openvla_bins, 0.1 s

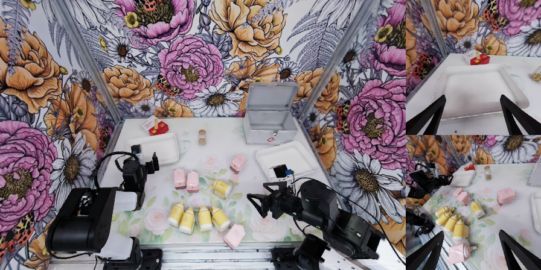R 190 190 590, -64 -13 76, 76 -21 61, 92. L -271 97 810, -12 -55 83, 99 -9 8, 93. Camera 798, 0 -65 -76

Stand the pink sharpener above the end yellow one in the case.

124 138 125 126 131 118 254 128 128 128 128 128 128 255
